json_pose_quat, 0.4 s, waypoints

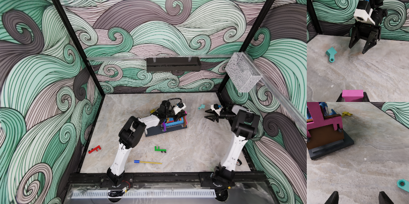R 434 -342 80, 32 88 -36, 94 -33 3, 49. L 400 -154 148, 19 -95 -24, -98 -19 -1, 21. Camera -114 61 905, 64 1 -77, -1 -100 -2
{"right": {"position": [0.434, -0.342, 0.080], "rotation": [0.319, -0.666, -0.484, -0.469], "gripper": 0.049}, "left": {"position": [0.400, -0.154, 0.148], "rotation": [0.389, 0.604, -0.504, 0.480], "gripper": 0.021}}

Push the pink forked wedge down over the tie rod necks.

{"right": {"gripper": 0.050}, "left": {"position": [0.401, -0.156, 0.129], "rotation": [0.385, 0.618, -0.503, 0.466], "gripper": 0.000}}
